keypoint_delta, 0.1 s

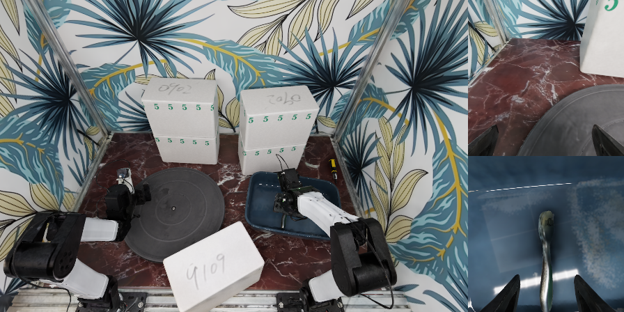R 213 822 420, 10 93 35, 97 -1 -24, 59. L -375 790 496, -17 39 90, 98 4 17, 94. Camera 877, 1 78 63, 100 -2 0

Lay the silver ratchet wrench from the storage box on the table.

R501521506488501496498503498 L500500500
